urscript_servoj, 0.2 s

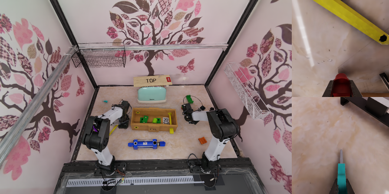R joints 11 106 48 -12 45 62, 357 -357 17, 38 -65 -66, -86 -51 0, 10. L joints -14 99 61 -52 1 -104, 282 229 32, 0 -2 -100, 100 -2 0, 20. Camera -128 71 888, 64 -1 -77, -2 -100 -1
servoj([0.1974, 1.8491, 0.8405, -0.2039, 0.7892, 1.0797]) # right
rq_move(228) # right
servoj([-0.2465, 1.7359, 1.0624, -0.9004, 0.0244, -1.8070]) # left
rq_move(199) # left

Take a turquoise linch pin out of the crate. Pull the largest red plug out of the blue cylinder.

rq_move(248) # right
servoj([-0.2367, 1.7369, 1.0413, -0.8780, 0.0107, -1.8148]) # left
rq_move(231) # left
